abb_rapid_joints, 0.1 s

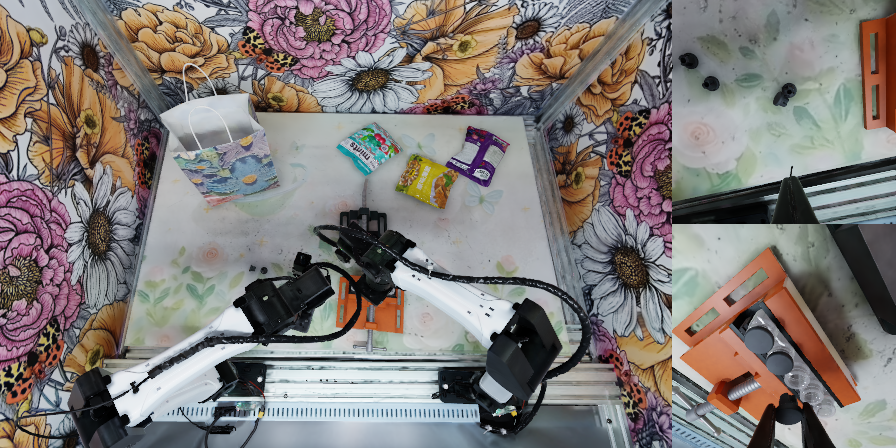R joints 49 108 84 -69 -4 -3, 208 -46 86, -8 -2 -100, 78 -62 -6, 17. L joints -51 72 56 -67 -7 -38, 153 141 125, 17 -1 -99, -24 -97 -3, 0. Camera 58 51 912, 35 0 -94, 4 -100 1
T_ROB_R: MoveAbsJ [49.5,108.0,83.5,-69.2,-3.6,-2.8], vmax, fine, tool0;
T_ROB_R: g_MoveTo 17.5;
T_ROB_L: MoveAbsJ [-51.4,72.5,56.5,-67.2,-7.3,-37.9], vmax, fine, tool0;
T_ROB_L: g_MoveTo 0.0;

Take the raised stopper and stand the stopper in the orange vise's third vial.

T_ROB_R: MoveAbsJ [50.3,105.9,81.0,-64.8,-0.4,-4.5], vmax, fine, tool0;
T_ROB_R: g_MoveTo 13.6;
T_ROB_L: MoveAbsJ [-51.2,72.5,56.1,-65.7,-5.8,-36.9], vmax, fine, tool0;
